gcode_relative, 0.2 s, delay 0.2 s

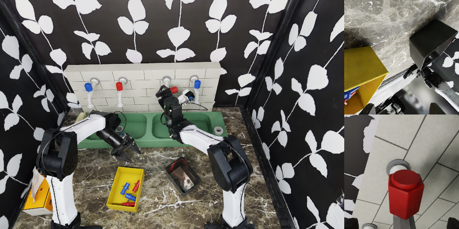R 522 -60 289, 99 12 -8, -2 -40 -92, 94. L 294 94 122, -36 -70 -62, 38 -71 59, 56. Camera -143 -71 889, 67 -1 -74, -1 -100 0

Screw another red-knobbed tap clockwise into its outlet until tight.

T1 G91 G1 X-7.2 Y5.2 Z-3.2 A-6.1 B-1.2 C-1.5 S93.9
T2 G91 G1 X0.0 Y0.0 Z0.0 A0.0 B0.0 C0.0 S56.4
